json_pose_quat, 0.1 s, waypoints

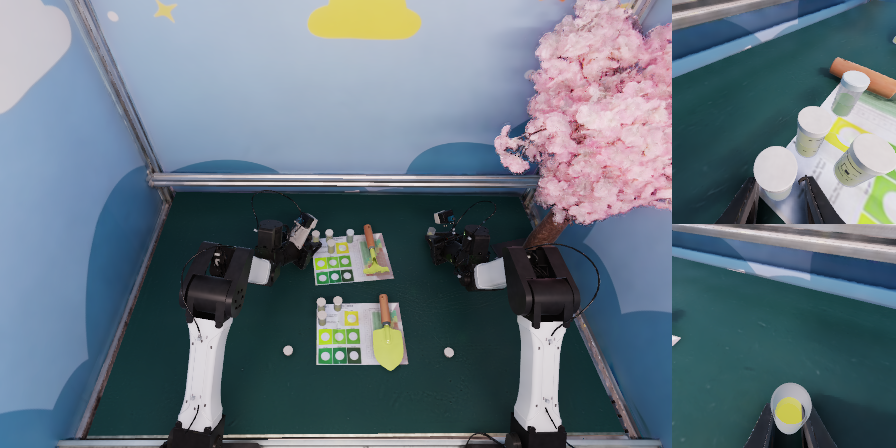R 569 -227 17, 83 37 -41, 41 -91 0, 19. L 546 116 15, 66 -63 -42, -69 -73 1, 34. Camera -129 64 895, 65 -1 -76, 0 -100 1
{"right": {"position": [0.569, -0.227, 0.017], "rotation": [0.113, -0.821, -0.175, -0.532], "gripper": 0.019}, "left": {"position": [0.546, 0.116, 0.015], "rotation": [0.201, 0.784, -0.311, 0.499], "gripper": 0.034}}

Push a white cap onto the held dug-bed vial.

{"right": {"position": [0.568, -0.226, 0.017], "rotation": [0.111, -0.823, -0.175, -0.530], "gripper": 0.008}, "left": {"position": [0.525, 0.133, 0.031], "rotation": [0.198, 0.783, -0.310, 0.502]}}
